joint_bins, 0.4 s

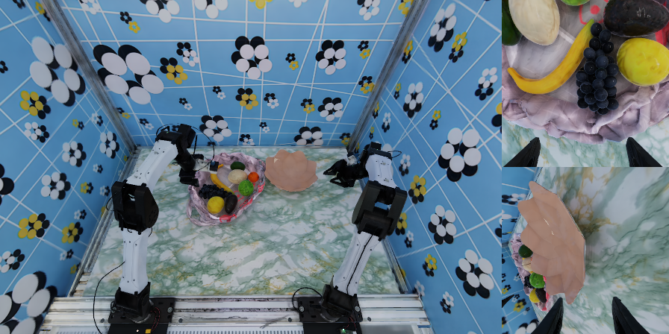R joints -23 126 108 -63 -41 9, 467 -384 114, 37 55 -75, -35 -67 -66, 46. L joints -13 130 127 -77 11 83, 460 166 129, 11 -23 -97, -99 10 -13, 81. Camera -116 -48 888, 64 0 -77, 0 -100 0

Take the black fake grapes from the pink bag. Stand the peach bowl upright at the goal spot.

130 133 133 128 129 131 127 125 129 123 136 127 127 222
